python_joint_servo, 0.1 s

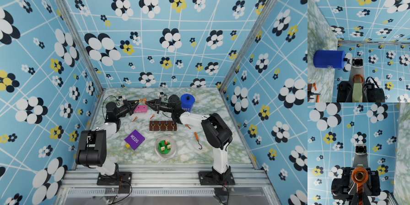R joints 36 117 74 43 -38 91, 399 111 237, 28 96 1, -1 2 -100, 6. L joints 0 91 41 50 51 -92, 409 173 237, 63 -77 -1, 3 1 100, 8. Camera -116 65 884, 62 0 -78, 0 -100 -1
right.servo_j([0.629, 2.040, 1.299, 0.759, -0.670, 1.589])
right.gripper.move(0.006)
left.servo_j([0.001, 1.584, 0.724, 0.869, 0.886, -1.599])
left.gripper.move(0.008)

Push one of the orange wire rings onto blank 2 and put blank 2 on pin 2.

right.servo_j([0.596, 2.093, 1.388, 0.727, -0.840, 1.587])
right.gripper.move(0.000)
left.servo_j([0.008, 1.589, 0.731, 0.874, 0.909, -1.601])
left.gripper.move(0.000)
